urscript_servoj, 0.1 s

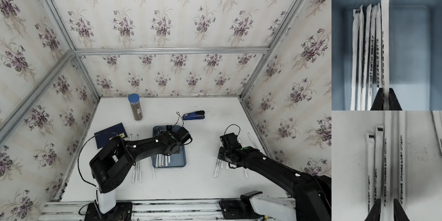R joints 13 75 31 -28 16 35, 245 -285 31, 38 -17 -91, -40 -92 0, 16. L joints -52 109 73 -39 -19 -50, 288 31 50, 40 4 -92, 3 -100 -3, 7. Camera -60 51 789, 65 -1 -76, -2 -100 0
servoj([0.2325, 1.3029, 0.5324, -0.4824, 0.2720, 0.6138]) # right
rq_move(209) # right
servoj([-0.9039, 1.9111, 1.2698, -0.6890, -0.3305, -0.8790]) # left
rq_move(236) # left

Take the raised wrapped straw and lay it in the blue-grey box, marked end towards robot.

servoj([0.2305, 1.3550, 0.5034, -0.4160, 0.2640, 0.6209]) # right
rq_move(208) # right
servoj([-0.8925, 1.9383, 1.1834, -0.5544, -0.3230, -0.8654]) # left
rq_move(241) # left
